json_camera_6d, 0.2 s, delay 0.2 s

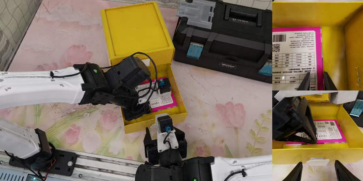R 64 112 654, -19 -58 79, 98 -19 9, 61. L 32 51 697, 54 29 79, 22 86 -46, 25. Camera 744, 1 -48 -88
{"right": {"position": [0.064, 0.112, 0.654], "rotation": [-0.101, -0.791, -0.604, 0.977, -0.195, 0.092], "gripper": 0.061}, "left": {"position": [0.032, 0.051, 0.697], "rotation": [0.815, -0.423, -0.395, 0.222, 0.859, -0.462], "gripper": 0.025}}

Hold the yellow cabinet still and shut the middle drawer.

{"right": {"position": [0.063, 0.111, 0.652], "rotation": [-0.094, -0.793, -0.601, 0.976, -0.192, 0.101], "gripper": 0.062}, "left": {"position": [0.032, 0.051, 0.697], "rotation": [0.815, -0.423, -0.395, 0.222, 0.859, -0.462], "gripper": 0.026}}
